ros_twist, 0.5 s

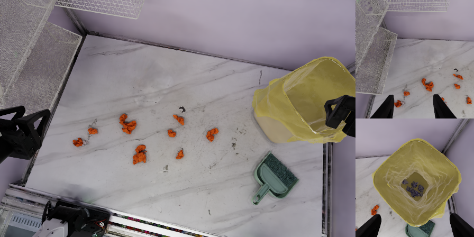R 440 -346 364, 61 -5 -79, -7 -100 0, 92. L 279 321 389, 80 5 -59, 6 -100 -1, 47. Camera 234 1 770, 25 6 -97, 22 -98 0

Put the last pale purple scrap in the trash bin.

right_twist: {linear: {x: 0.000, y: 0.000, z: -0.002}, angular: {x: 0.00, y: 0.00, z: 0.00}}
right_gripper: {position: 0.093}
left_twist: {linear: {x: 0.000, y: 0.000, z: 0.000}, angular: {x: 0.00, y: 0.00, z: 0.00}}
left_gripper: {position: 0.047}
